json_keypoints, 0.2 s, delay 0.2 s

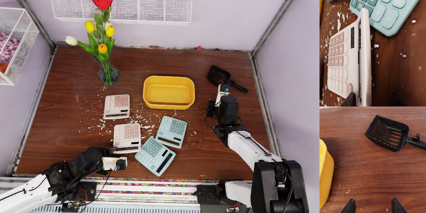R 377 -290 89, 81 -3 -59, -7 -100 -4, 46. L 146 141 31, 50 -48 -72, -84 -6 -55, 46. Camera -19 -35 840, 44 -1 -90, 2 -100 2
{"right": {"points": [279.9, -286.3, 159.8, 379.1, -257.1, 90.5, 374.7, -323.0, 88.0]}, "left": {"points": [85.6, 199.1, 117.5, 118.2, 139.4, 13.3, 173.7, 143.4, 49.5]}}

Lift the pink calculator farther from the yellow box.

{"right": {"points": [281.3, -274.2, 189.4, 362.9, -222.7, 110.8, 362.4, -287.2, 95.9]}, "left": {"points": [90.4, 194.3, 119.0, 125.4, 129.5, 18.7, 179.5, 135.1, 55.5]}}
